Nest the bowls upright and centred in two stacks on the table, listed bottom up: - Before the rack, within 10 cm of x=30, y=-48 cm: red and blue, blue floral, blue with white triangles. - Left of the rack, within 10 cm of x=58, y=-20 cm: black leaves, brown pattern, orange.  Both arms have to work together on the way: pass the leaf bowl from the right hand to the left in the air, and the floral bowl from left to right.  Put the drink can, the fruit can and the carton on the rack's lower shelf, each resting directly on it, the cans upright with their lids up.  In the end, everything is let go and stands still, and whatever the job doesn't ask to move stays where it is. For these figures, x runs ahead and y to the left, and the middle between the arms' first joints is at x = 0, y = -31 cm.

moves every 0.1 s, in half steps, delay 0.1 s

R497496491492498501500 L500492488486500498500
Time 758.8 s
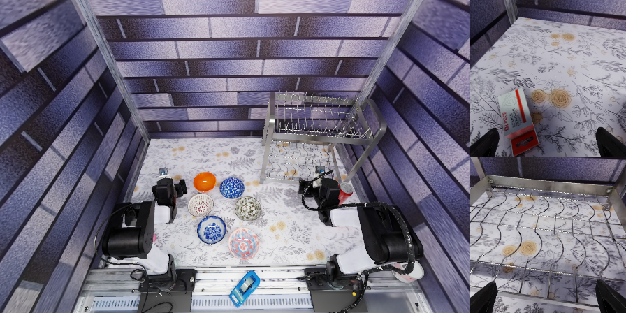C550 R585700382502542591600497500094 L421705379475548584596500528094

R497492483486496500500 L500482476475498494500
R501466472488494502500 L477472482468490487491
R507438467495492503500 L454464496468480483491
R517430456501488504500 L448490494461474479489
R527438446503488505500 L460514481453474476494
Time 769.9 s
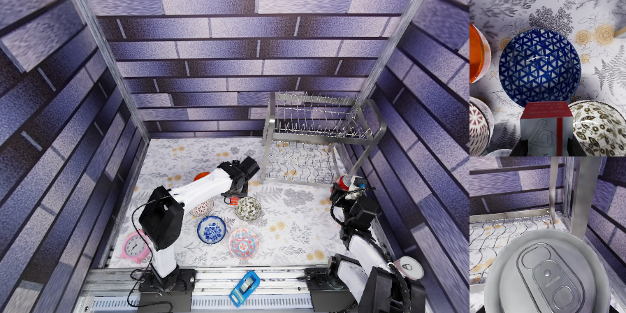C550 R610683363521524595597506477065 L498694359497594534600504495032

R500506498 L580494481504504501500
R500506498 L582494481504504501500
R498506498 L578496482504504503500
R498506500 L578498480502508502500
R498506500 L580500483502508502500
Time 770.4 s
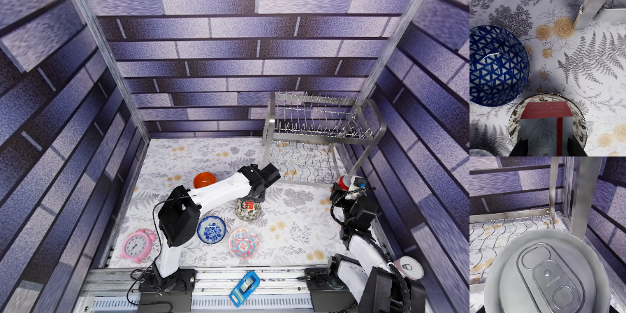C550 R610683363521524595597506477065 L516695354499593536599506487032

R500506498 L578500484502508500500
R500506498 L581504489500512498500
R500506500 L583508491499514496500
R498504500 L588510496499516494500
R500504500 L568508493497514495500
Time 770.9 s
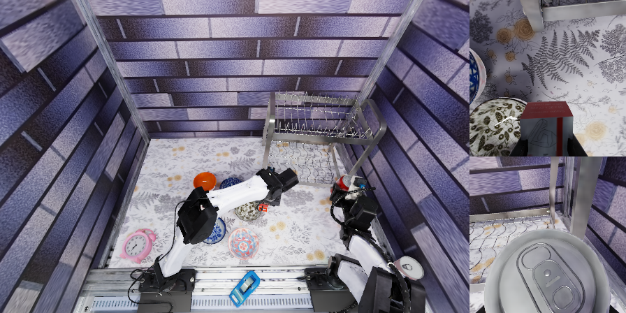C550 R610683363520524595597506477065 L532696354504593537598504479032

R500504500 L560522508495518495500
L552532527494522497500
L549536534495522495500
L538548541495520495500
L526548539495518495500
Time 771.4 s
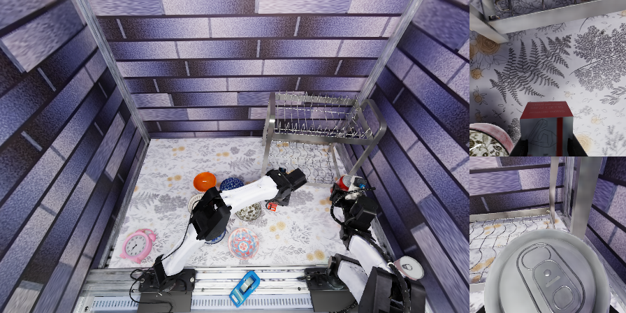C550 R610683363520525595597506477065 L541703357507594534595503470032

L524542536497516495500
L526526527497512493500
L524522514499510494500
L521520506499506494500
L518520503499504494500
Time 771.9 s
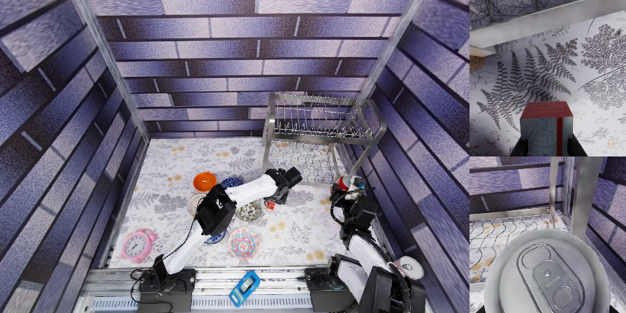C550 R610684363520525595597506477065 L542711362509595531593503463032

L512528500
L507534497
L505536495
L505534497
L507532497
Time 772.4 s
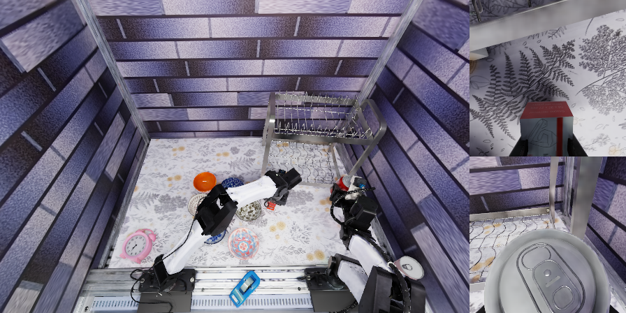C550 R610684363521525595597506477065 L542714362510594532593503463032

L507526497496502499500
L509520497
L507518497
L509512497
L508508499
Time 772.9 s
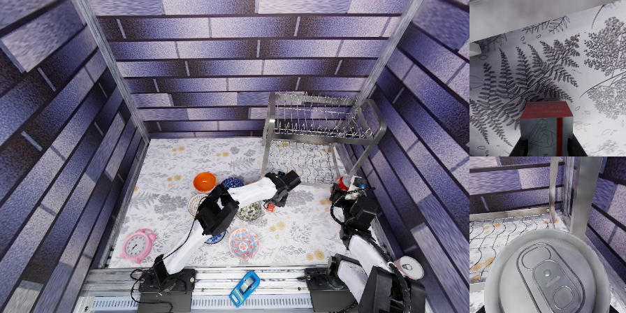C550 R610684363521525595597506477065 L542717362509595531593503463032

L508508499
L508506499
L508500501
L508496503
L506492503
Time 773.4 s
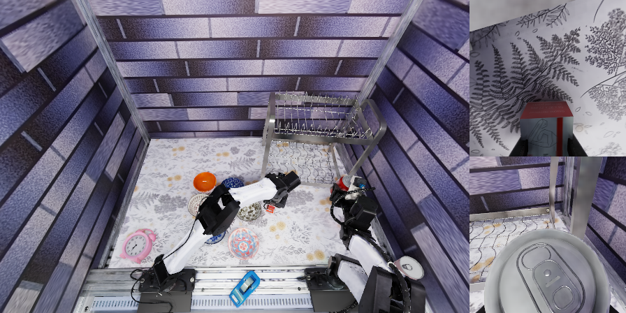C550 R610684363521525595597506477065 L542718362510595529593502462032

L504494503
hold
hold
hold
hold
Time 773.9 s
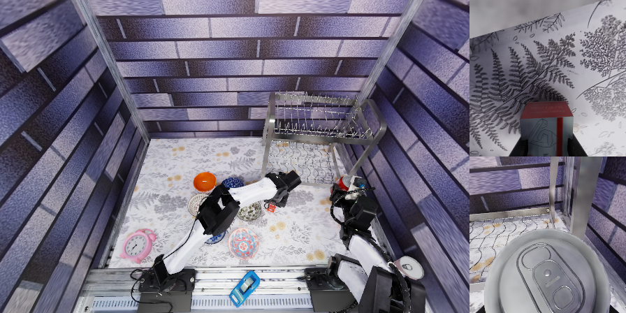C550 R610684363521525595597506477065 L543718362511595530593502462032

hold
R500476514509510493490 L498500500500500500528
R499452530519518485490 L498500500500500500528
R485454552518520487490 L498500500500500500516
R481454566516522490490
R491456580511524498490
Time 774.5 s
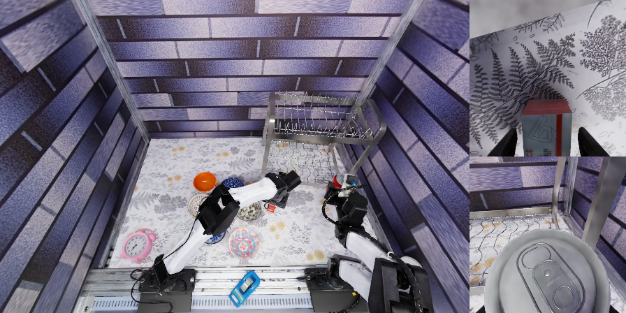C550 R605686368524526593597500475065 L543718362511595530593502462059

R502454587510528504490
R515454567511526506490
R522470564503526507490
R526486563495524507490
R526496575489522506490
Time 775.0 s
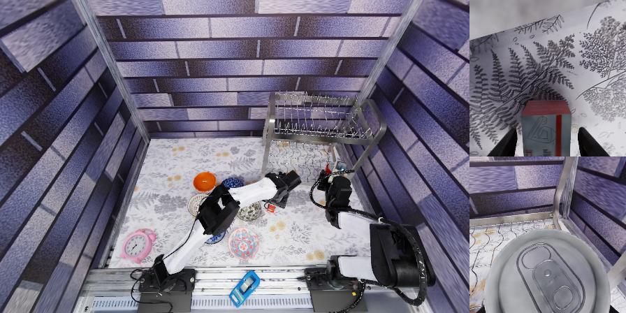C550 R604684382534528590594500465065 L543718362511595530593501462059

R524504575487520506490
R521510568487518506490
R519512560489516506490
R516510549491512505490
R513516531493510505490
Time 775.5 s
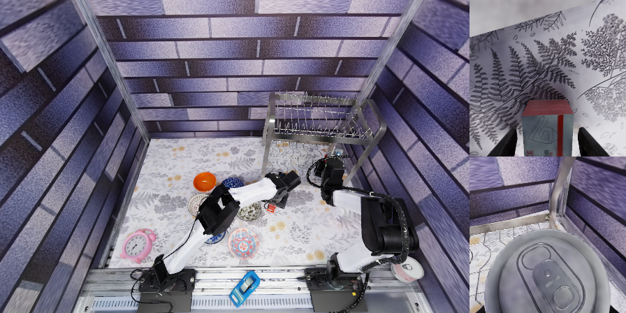C550 R606687396539536584591499458065 L543718362510595530593502462059

R511518518495508503490
R513520510496508501490
R511516510498508502490
R511508510500508500490
R510502512504508501490
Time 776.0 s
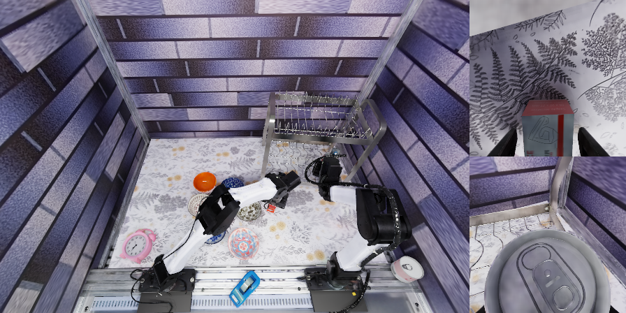C550 R607693398540541582590498457065 L543718362510595530593502462059

R510498512504508501490
R510496514506506501490
R510490514506506501490
R510486514506506501490
R508486511506506501490
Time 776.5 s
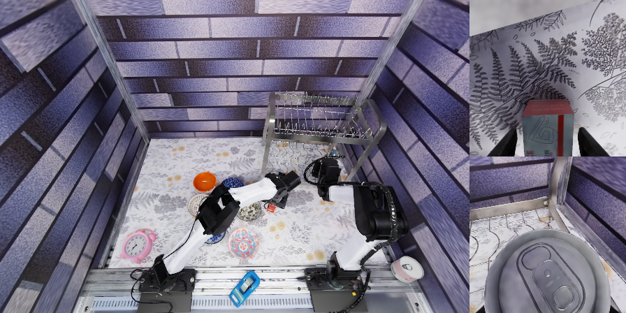C550 R607695398541542581590497456065 L543718362510595530593502462059

R509486510506506501490
R509486510506506501490
R509486510506506501490
R509486510504504501490
R507488507
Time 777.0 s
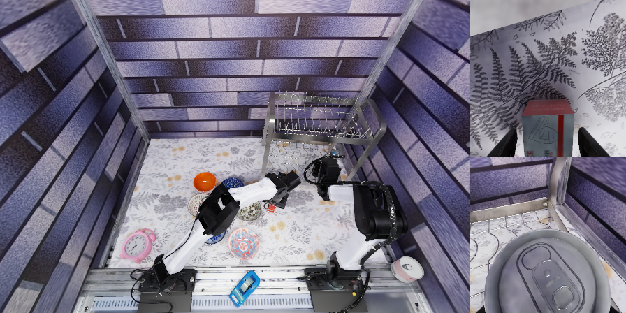C550 R607695399541541581589498455065 L543718362510595530593502462059

R506492503
R504498499
R502502498
hold
R500502498500500500530
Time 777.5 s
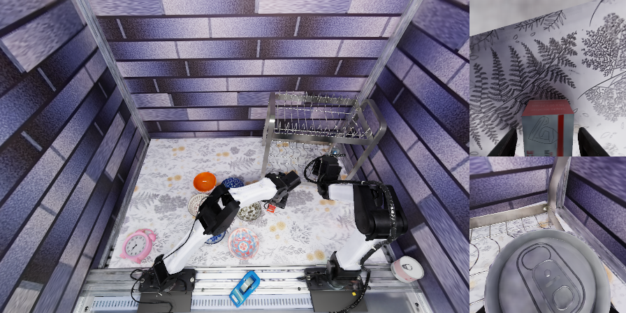C550 R608694400542540581589499455065 L543718362510595530593502462059

R500502498500500500530
R500502498500500500527
R498520489492500501500
R496532485486498500500
R496532485486498500500
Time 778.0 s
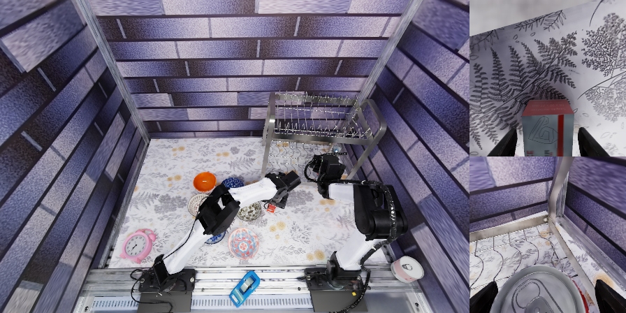C550 R608690401543535583589501454093 L543718362510595530593502462059

R498532486486498500500
R488532460484500499500 L493478491500500502500
R476532433480500501500 L487458482497500504500
R480522438484500499500 L487458482
R465508440485496504496 L487450478
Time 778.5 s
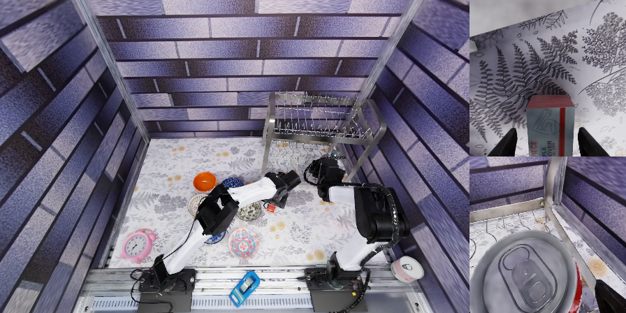C550 R606695394543543579589497454093 L541714361509595529593502462059

R459508439483492505500 L490448476502500500500
R454518432479488507500 L490450474
R451516429474486510485 L480444464500498498493
R449516427469484515485 L471442453498498498493
R455518440471486516491 L471456453
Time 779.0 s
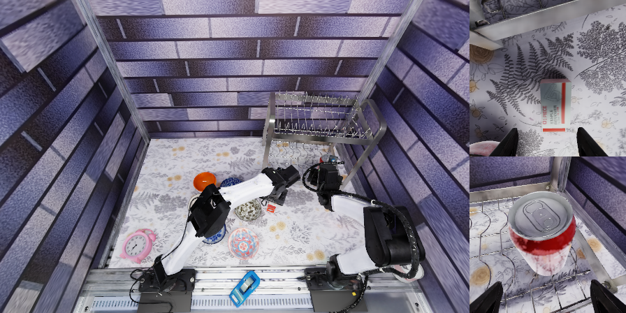C550 R600693384537550578591496459080 L538704359511595530593501462055

R447522441469484517489 L462460457495496495500
R435528441465484517490 L452466462491492492500
R428522444467482517494 L443474464489490494500
R422506447470484519492 L443468474488488488493
R421498449472486522492 L436466483488484488493
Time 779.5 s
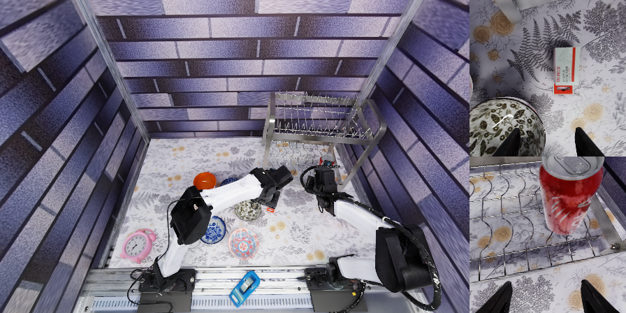C550 R589695373525566571595498468064 L528695350513595527593498463051

R417498448472486522495 L430472484486484488500
R415500448472488522493 L432472485486484488500
R414504445470488521493 L432476481484486487500
R414502445470488521500 L430478480484486489500
R438502457477492516500 L452488482485490493500
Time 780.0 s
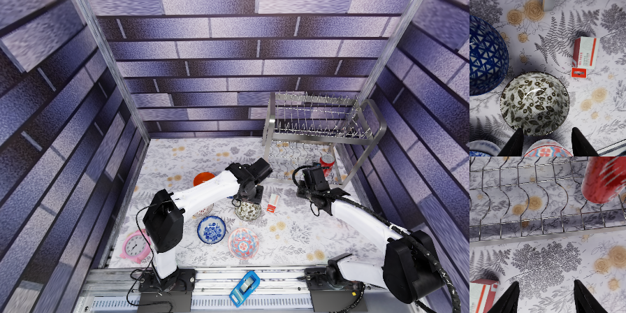C550 R573694365511578562597505477052 L513687348519595523595487473047

R438502457477494516495 L452486482487492494495
R432504454475492516495 L449486479485492493495
R415500452472488520500 L433484477483490493500
R433502463477492516500 L448484483487492496500
R435506461473492516495 L450482482488496496500
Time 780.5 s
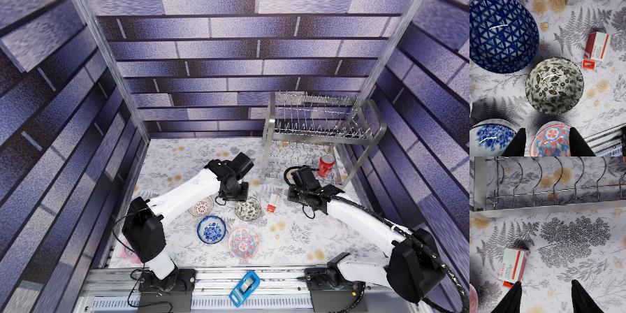C550 R560693357499585553598512483047 L501681346523595519596480482042

R430508456471492516495 L447484479488498496500
R414504454471488517500 L433482479488496496500
R409504451471486517500 L426472482491494494500
R417504452471488516500 L434470483493496495500
R428504456471490514500 L446476483492498497500
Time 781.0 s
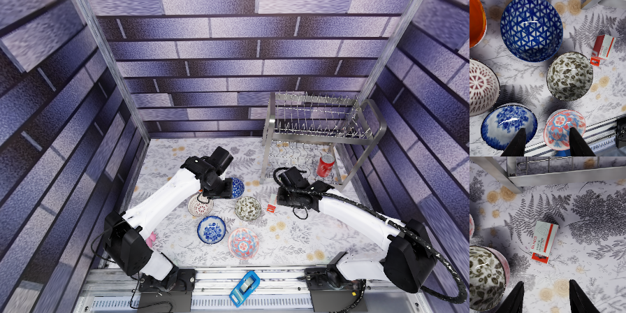C550 R546693351487590541597519488043 L487674345526595519596475489042

R443504464476492512500 L460488485490502498500
R455504468478494509500 L470494487490504500500
R460504471483494507500 L475494490492504499500
R463504476483494505500 L481490491494502499500
R467504478485494506500 L485486493
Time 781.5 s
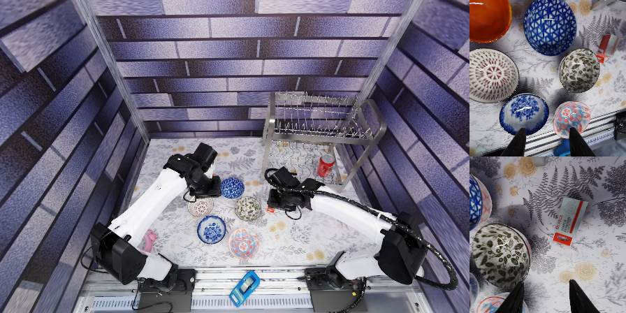C550 R536693346480593531596524489043 L478671343527595518596474492042

R473504481487494504500 L489486494
R473504481487494504500 L490488498
R475502482489494504500 L492484501499502496500
R474502484489494504500 L492482501
R478502484489496502500 L496482501
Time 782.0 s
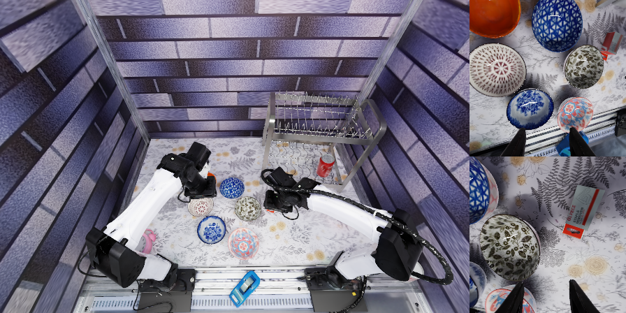C550 R532693343476594526596527490043 L474669342528595516596473493042

R482502487492496501500 L502486502
R487502490492496501500 L508490503
R491502490494496501500 L509492506
R491502492494498499500 L509492506
R493502493494498499500 L507494505
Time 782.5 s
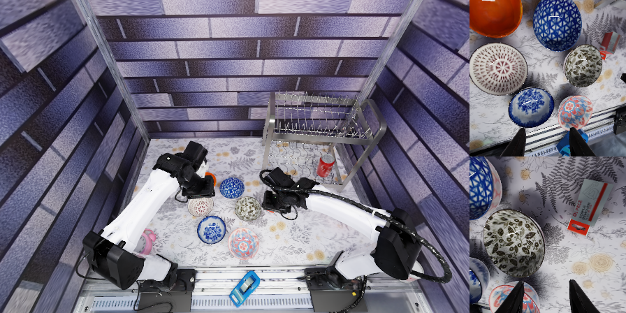C550 R531693342475594524596528490043 L474667342529594517596472492042

R493502495 L505500505
R497502495 L504506503
R499502496 L502508502
L500504500
hold
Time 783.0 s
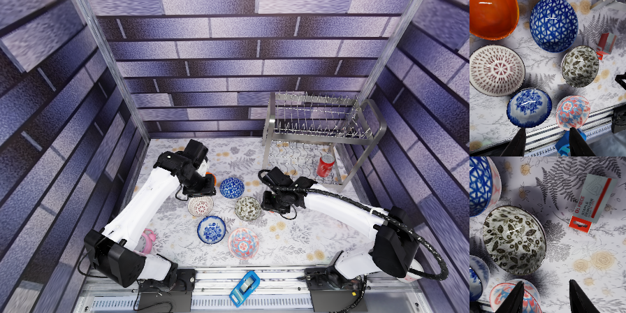C550 R530693342475595521596527491043 L474667342529594516596471492042

hold
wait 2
R488516514504500503500
R476532524507500507500
R475550528505500505500
R480560521
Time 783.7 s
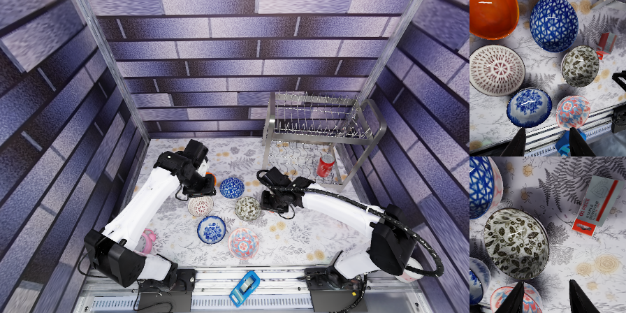C550 R527696344474594523595528491043 L474667342529594516596472492042

R488560512
R493544507500500500500
R493536507
R493532505
R495532503
